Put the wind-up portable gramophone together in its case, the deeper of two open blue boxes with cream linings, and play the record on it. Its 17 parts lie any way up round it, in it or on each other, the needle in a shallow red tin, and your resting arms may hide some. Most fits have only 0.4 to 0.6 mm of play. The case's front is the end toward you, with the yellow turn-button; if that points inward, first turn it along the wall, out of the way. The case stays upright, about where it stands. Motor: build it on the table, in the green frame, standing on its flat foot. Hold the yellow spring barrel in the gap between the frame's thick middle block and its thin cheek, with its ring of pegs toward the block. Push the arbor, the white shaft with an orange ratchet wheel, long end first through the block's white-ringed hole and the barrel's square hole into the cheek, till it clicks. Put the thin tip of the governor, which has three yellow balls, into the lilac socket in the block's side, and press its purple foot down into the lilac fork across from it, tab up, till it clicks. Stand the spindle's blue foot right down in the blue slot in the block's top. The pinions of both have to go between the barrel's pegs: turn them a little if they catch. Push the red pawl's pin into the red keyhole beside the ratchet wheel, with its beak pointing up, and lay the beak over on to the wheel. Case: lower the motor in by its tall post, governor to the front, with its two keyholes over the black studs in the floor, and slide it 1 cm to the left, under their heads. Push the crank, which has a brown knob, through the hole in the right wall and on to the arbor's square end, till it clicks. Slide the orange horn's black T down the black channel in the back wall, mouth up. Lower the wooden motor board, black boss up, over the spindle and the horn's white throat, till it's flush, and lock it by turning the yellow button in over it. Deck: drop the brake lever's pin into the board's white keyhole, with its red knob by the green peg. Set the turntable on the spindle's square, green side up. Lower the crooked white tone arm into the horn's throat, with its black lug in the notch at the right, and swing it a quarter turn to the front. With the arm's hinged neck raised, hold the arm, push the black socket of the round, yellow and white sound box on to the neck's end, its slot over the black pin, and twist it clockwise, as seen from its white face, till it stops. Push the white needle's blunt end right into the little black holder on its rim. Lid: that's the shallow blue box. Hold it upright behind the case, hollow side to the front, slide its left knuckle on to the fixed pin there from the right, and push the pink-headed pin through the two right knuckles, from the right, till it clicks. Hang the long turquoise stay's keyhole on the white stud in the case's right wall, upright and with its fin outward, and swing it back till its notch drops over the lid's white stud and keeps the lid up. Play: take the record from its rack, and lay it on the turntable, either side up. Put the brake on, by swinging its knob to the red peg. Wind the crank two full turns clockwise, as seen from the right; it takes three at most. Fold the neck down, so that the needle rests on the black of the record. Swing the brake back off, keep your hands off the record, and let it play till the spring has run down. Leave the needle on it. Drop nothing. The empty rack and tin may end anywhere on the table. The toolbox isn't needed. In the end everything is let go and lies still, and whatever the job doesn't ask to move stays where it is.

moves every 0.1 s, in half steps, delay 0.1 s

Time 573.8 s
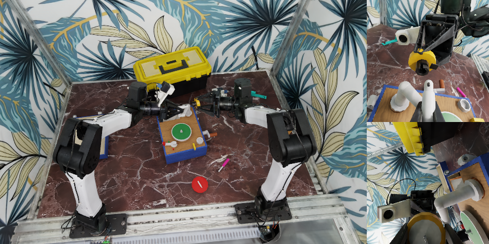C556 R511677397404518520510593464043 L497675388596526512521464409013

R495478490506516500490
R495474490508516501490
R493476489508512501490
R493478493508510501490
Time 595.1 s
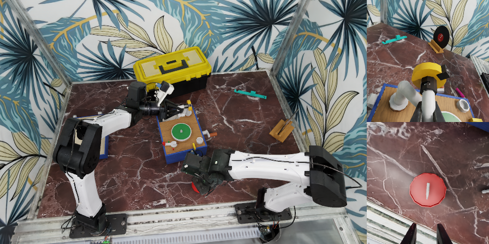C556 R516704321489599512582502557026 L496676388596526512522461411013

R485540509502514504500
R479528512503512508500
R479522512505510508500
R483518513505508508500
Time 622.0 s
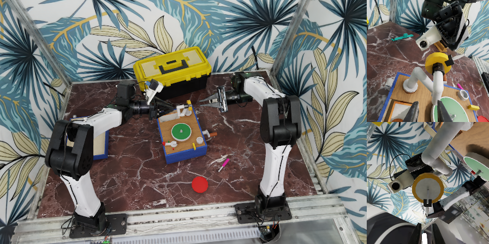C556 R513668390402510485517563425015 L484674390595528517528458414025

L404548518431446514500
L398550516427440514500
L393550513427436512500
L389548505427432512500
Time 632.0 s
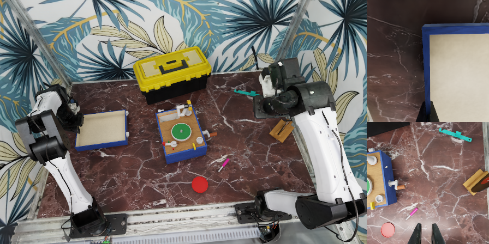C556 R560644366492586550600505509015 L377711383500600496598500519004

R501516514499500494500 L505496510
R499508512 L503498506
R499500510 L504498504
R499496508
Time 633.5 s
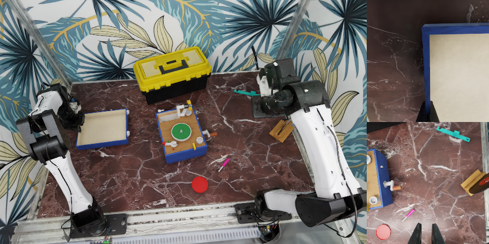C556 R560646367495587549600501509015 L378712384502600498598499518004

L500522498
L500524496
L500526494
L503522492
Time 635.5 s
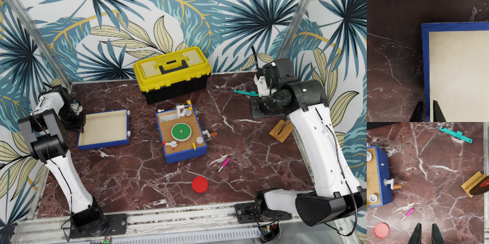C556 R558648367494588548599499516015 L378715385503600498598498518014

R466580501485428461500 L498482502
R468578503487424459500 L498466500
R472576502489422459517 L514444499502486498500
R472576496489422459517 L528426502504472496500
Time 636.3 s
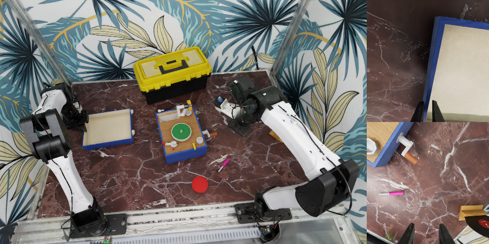C556 R545671364497596529557478579031 L385711384507600496592495539015

R482576478487418463500 L590450485503404484507
R486576475487418463500 L586456485503402484500
R488574471485416465500 L582458485501400486500
R493572467485416465500 L582458483499400486500
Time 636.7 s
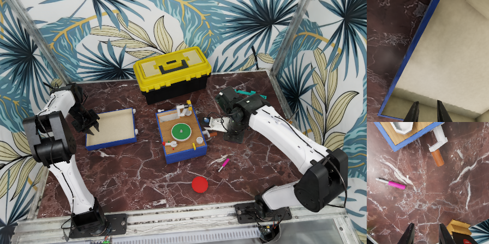C556 R541682359502598522517478596031 L399708380515599497567492574024

R495572465483416464500 L580458483497400486500
R497572462483416464500 L578462478495400484500
R503572460481416464500 L576464474491402483500
R508570456481416464500 L575464472489402483500
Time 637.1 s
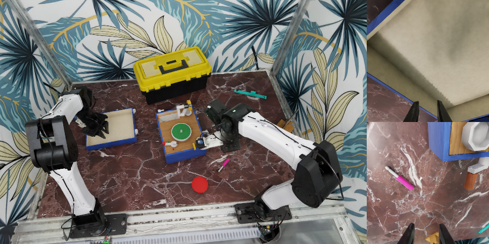C556 R538692353508598517474486596031 L412706375522598499527494596024

R512566455481416464500 L560466479491418487500
R514564453479416464500 L546468484493432489500
R519552461480430470500 L525472494499454494500
R521542470484444475500 L510474499502472496500
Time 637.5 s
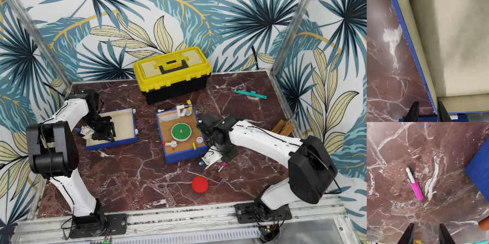C556 R537701347516598514437499578031 L420705370527596501491501600024

R522526480490466481500 L504474502504484498500
R521518484491478485500 L504474502506490499500
R521514486493488487500 L502474502506494500500
R523512484493492487500 L502474500506496500500
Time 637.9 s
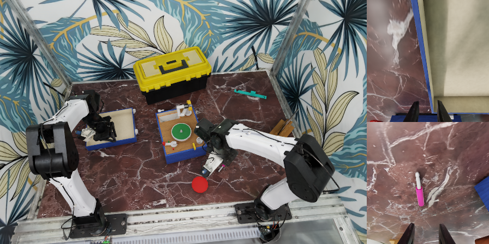C556 R537704345518597515425503567031 L421705370528596502483503599024

R526512482493494487500 L502476500506498500500
R526514482491494487500 L502484498
R521510484493496489500 L502496496
R515506487495498494500 L502502496
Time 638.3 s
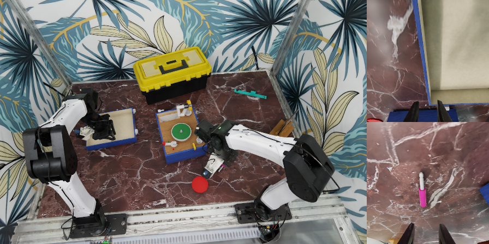C556 R539705345520597514424506565031 L421702370527596506481499598024

R513502491496500496500 L502502496
R509500493 L500504496
R504498496 L500504496
hold
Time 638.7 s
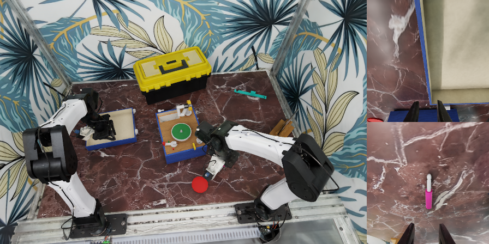C556 R540706343522597512424509564031 L421702370527596506482499598024

hold
hold
hold
R502520504
R503536506
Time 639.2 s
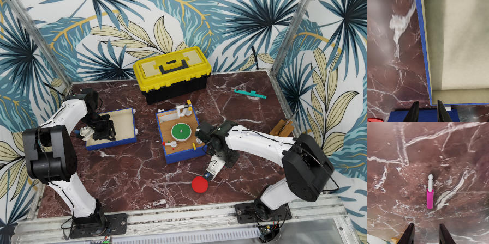C556 R541706343523597512424510564031 L421702370527596506482499598024

R503546510
R495536516
R492532521504500504500
R490528521506500504500
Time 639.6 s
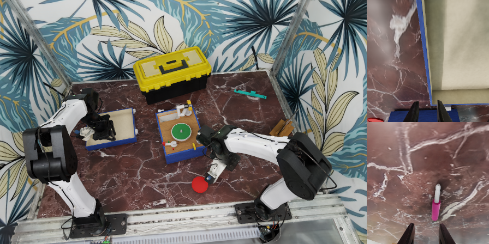C556 R542711342524597510424512563031 L421702370527596506482500598024

R495528518
R497526516
R497524516
R497524518
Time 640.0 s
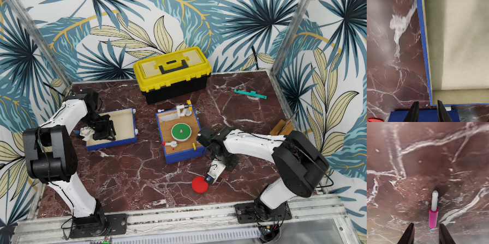C556 R542715343523597511423511563031 L421702370527596506482500598024

R497524516
R497520516
R497514514
R495510514
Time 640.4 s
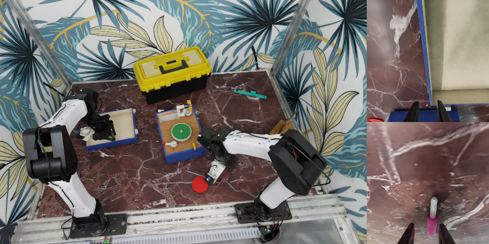C556 R543717344523597511423511563031 L421702370527596506482500598024

R497508512
R497506510
R497506508
R497506508
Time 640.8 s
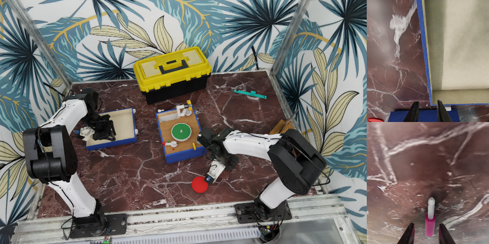C556 R542718344523597512423510563031 L421702370527596506482500598024

R499506508
R500504506
hold
hold
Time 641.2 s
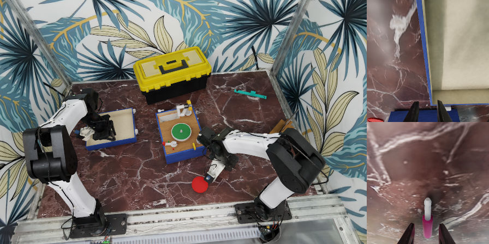C556 R542719345522597512423509564031 L421702370527596506482500598024

hold
hold
R500500498498500500480
R500500498498500500480
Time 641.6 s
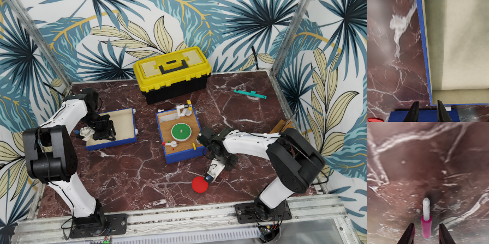C556 R542719345522597513423509564026 L421702370527596506482500598024

R500500498500500500489
hold
hold
hold
R500498500500502500489
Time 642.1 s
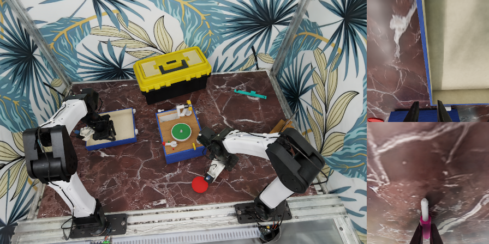C556 R542719345522597512423509563011 L421702370527596506482500598024

R500498500500502500489
R500498500500502500491
R500498500500500500491
R500498500500500500491
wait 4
R500480502500502502491 L514504503500498500500
R500464502500504502491 L526508506500494500500
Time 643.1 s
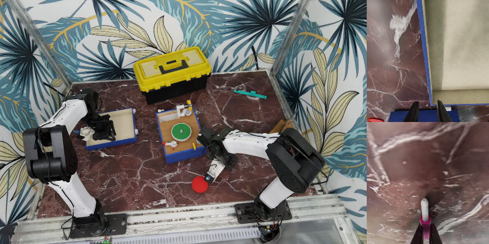C556 R542719345523597512423510563010 L421702370527596505482500598024

R496432524500528504491 L545508512504496500500
R490406545501552508491 L557506517508498501500
R493396556501572510491 L535470519519522508500
R506404545493580507491 L506436521531542515500
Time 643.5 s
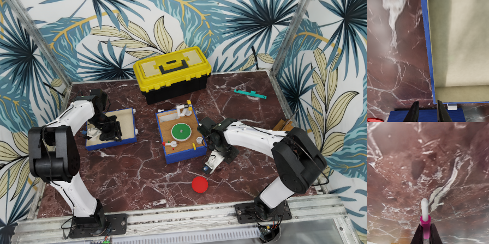C556 R541708352521597512433506574010 L429704370528596505485500599024

R522420524486582503491 L483402517540560521500
R527424516484584503491 L473374516548572526500
R529438514486586501491 L469364505550580530500
R529450516488586501491 L468370495545582534500
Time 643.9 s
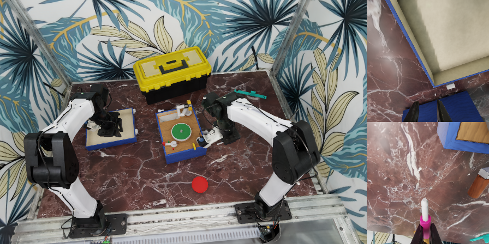C556 R542693362520598503468503595010 L429694372524596513513484598024

R529480518488588501491 L469380483541584540500
R526500522488588501491 L470382479539584541500
R524532530490588503491 L468380473538584545500
R521552538494588503491 L468376469538584547500
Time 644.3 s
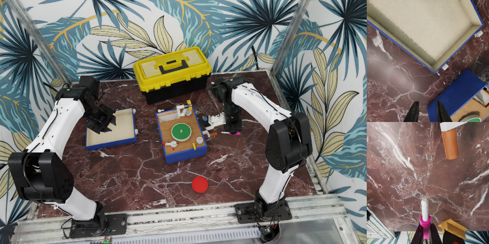C556 R547690368519598491511507599010 L426678369517596522553472580024

R523574542496588502491 L469378463538584549500
R522586550500588502491 L469380457538584551500
R523594556502588500491 L470382451536582555500
R525598556504588500491 L470384447533580557500
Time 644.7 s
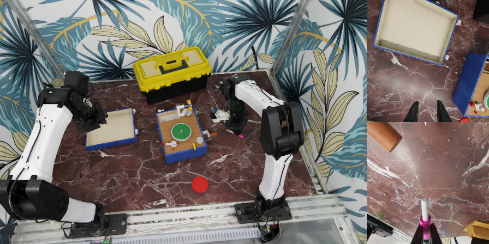C556 R554701373515596477552512584010 L423662363509594532585476548024

R520580548506572500491 L475402458528566550500
R511562539508558501491 L479422466523552542500
R498534528508536503491 L486448481516534529500
R492520519506520504491 L489464493512520519500
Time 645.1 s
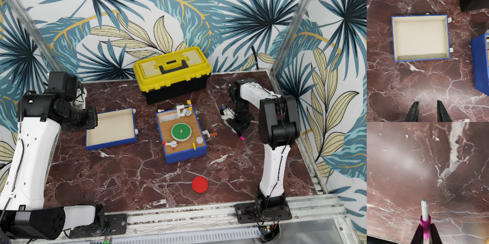C556 R559713379509596473578510561010 L421651356501592540598492516024

R491514513504510504491 L492468501515510511500
R491512511502506504491 L494466505515504507500
R493512509502506504491 L495466508518502505500
R493512509502504504491 L495466508518500503500
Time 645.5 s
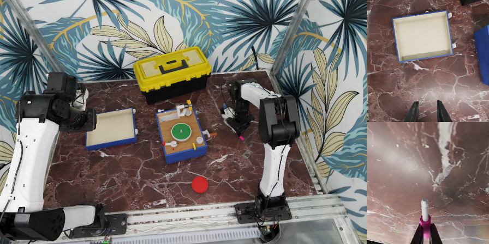C556 R559714379508596473581509558010 L421651355500592539599496510024

R495508510 L497468508516500503500
R497504508 L497474508514500501500
R498500506 L499486510508500501500
R498500504 L499496508
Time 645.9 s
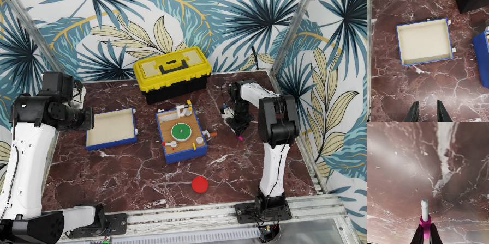C556 R558715380506596474582510556010 L420647355498590545600497509024

L500502506
L500502504
L500504502
hold
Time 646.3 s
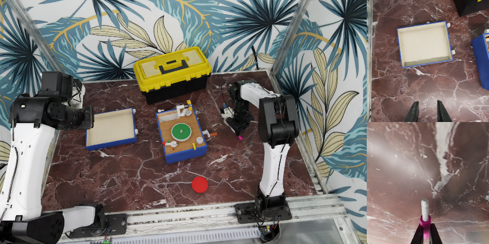C556 R558715381506596474582510556010 L420646355498589546600497509024

L500504500
L500504500
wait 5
R500506500
R502512500
R502516500500502500491
R502520500
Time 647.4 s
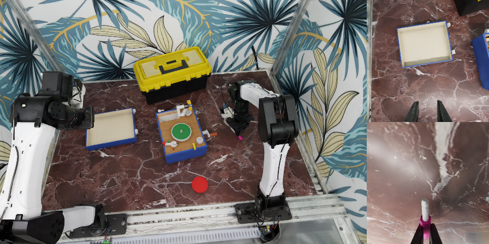C556 R558715381506596474582510556010 L420646355498589546600497509024

R502518496
R502518494
R503520490
R503522490
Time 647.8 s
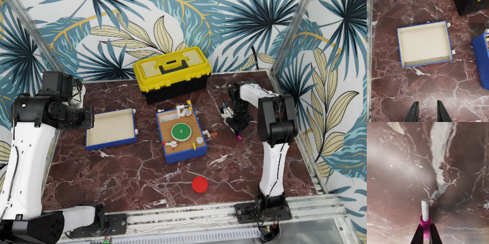C556 R558717382505597476582509556010 L420646355498589546600497509024

R503524488
R503520488
R503514488
R503510490
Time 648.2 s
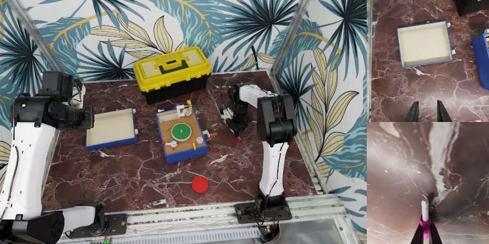C556 R558719382505597476582510556010 L420646355498589546600497509024

R503510490
R503510488
R503510490
R503510488
R500500500500500500491
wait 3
R500500500500500500514 L505516512497488492500
R500500500500500500509 L508530523494476481500
R500500500500500500507 L513554539487456467500
L518570550483442458500
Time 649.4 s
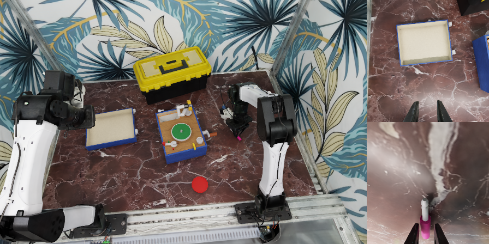C556 R558719382505597476582509556020 L420649357499590543599494516024

R500490500 L520580552482430452500
R500480504 L522580552482424452500
R497462508 L522580546482420454500
R497446512 L520580544482418456500
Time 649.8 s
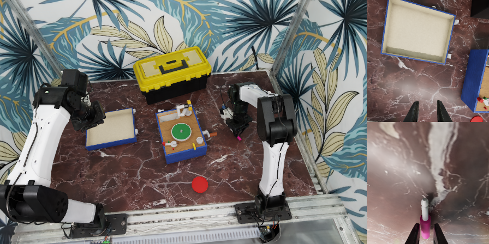C556 R558718383505597476582509556019 L423662364507595532586479546024

R497448508 L519584538477416458500
R498456500 L519584534475416458500
R499470492 L518586530473414462500
R499478492 L518588524471414463500
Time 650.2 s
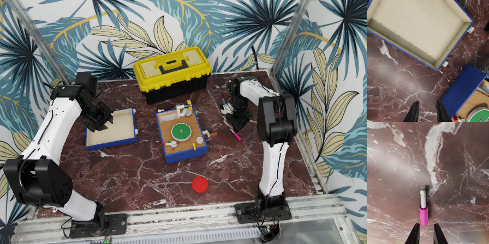C556 R557713385505597477582509556019 L426675370514596523557473578024

R499484494 L517588515469414467500
R500484496 L517590511466414469500
R500486498 L516590505464412471500
R498486498 L516590501462412473500
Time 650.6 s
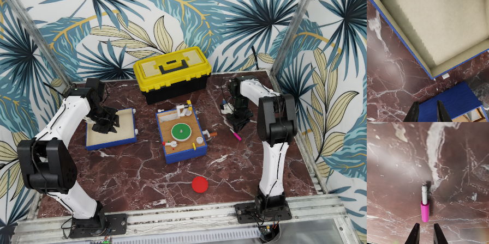C556 R558712384505597476582509556019 L428689372521597515518482597024

R498486500 L514574497468426479500
R500490500 L510556495473440484500
R500492502 L505532492483462491500
R500494502 L501518492489476493500
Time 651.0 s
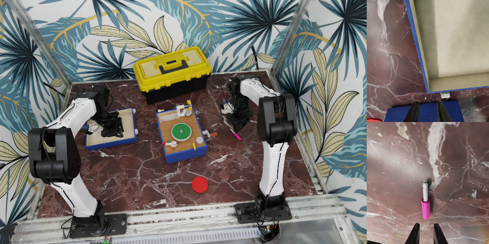C556 R558711384506597475582510556019 L430700373526596509484495599024

R500494502 L499512488490486495500
L497512486490490497500
L497514484490494497500
L497514484490496497500
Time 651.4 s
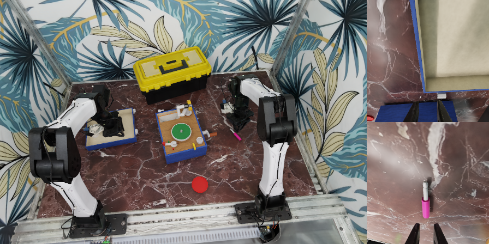C556 R558711384506597475582510556019 L430700374527596510478496597024

L497512486492496499500
L499508488492498499500
L501504490
L500502494
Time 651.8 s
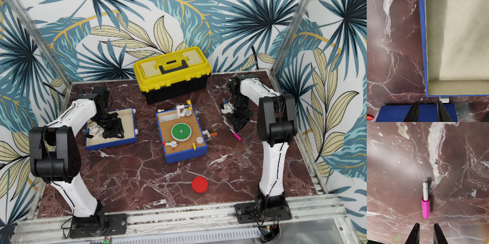C556 R558711384506597475582510556019 L430702372527596508476499597024

hold
hold
hold
hold
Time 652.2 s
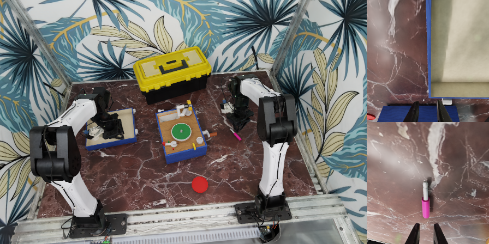C556 R558711384506597475582510556019 L430702371527596506476501597024

L500496502
L500498504
L500498504
L500496504
L500496504
L500496504
L500498504
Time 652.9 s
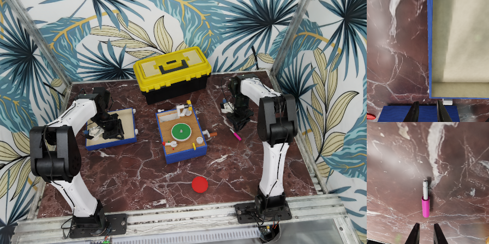C556 R558710384505597475582510556019 L430702371527596506476501597024

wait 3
L508522503
L514538503
L518552501
L516548497
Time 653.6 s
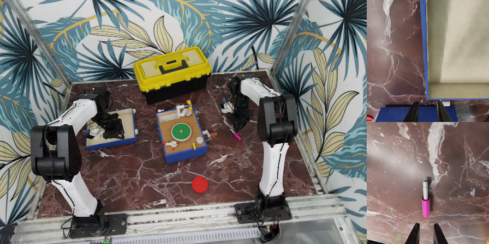C556 R558710384505597475582510556019 L430704372527596507476500597024

L518542500
L516534503
L514534501
L512534497
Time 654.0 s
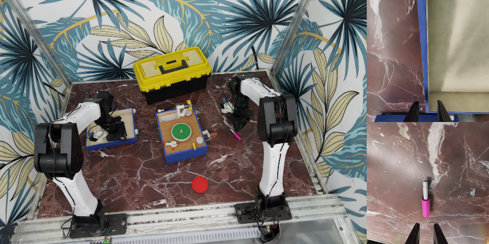C556 R558710384505597475582510556019 L432709373528596507475500597024

L510526495
L510524495
L510524497
L512528495
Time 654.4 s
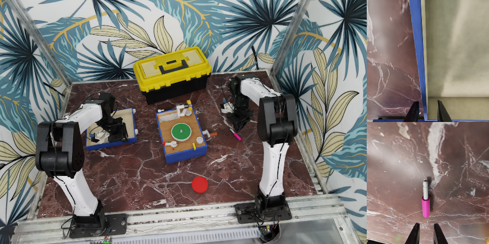C556 R558710384505597475582510556019 L432712373528596508475500597024

L513528493
L511522491
L509516491
L507514491
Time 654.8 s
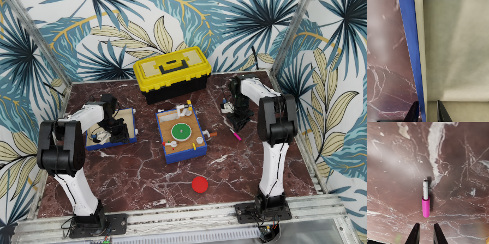C556 R558711384505597475582510556019 L433714373528596507475500597024

L507514491
L507512489
L505510492
L502506496
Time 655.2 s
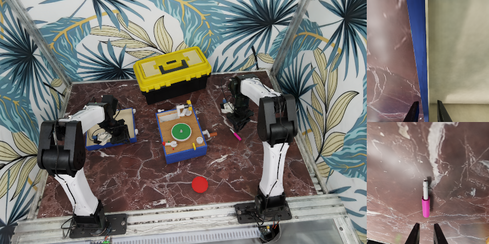C556 R558711384505597475582510556019 L434715373528596507475500597024

hold
hold
L500500498500500500483
L500500498500500500483
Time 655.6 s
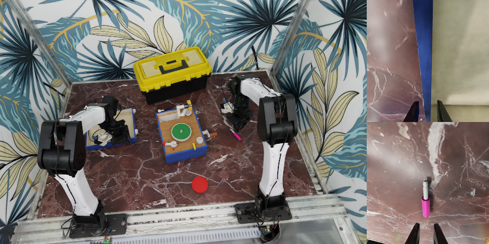C556 R558711384505597475582510556019 L434716372528596507475500597020

L500500498500500500492
hold
hold
hold
L500498500500500500496
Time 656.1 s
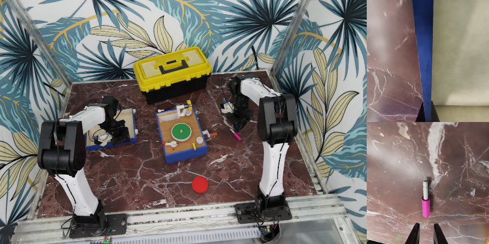C556 R558711384505597475582510556019 L434716372528596507475500597004

hold
hold
hold
hold
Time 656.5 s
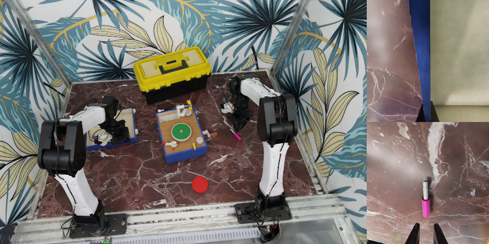C556 R558711384505597475582510556019 L434716373528596507476500597004

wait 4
R504498500509506511500 L500482498
R508498499518512524500 L500464496
R516488499537516539513 L500426500504498500497
R521478512554520551513 L500392504508500499497
R516476519570516556507 L500344518532500499497
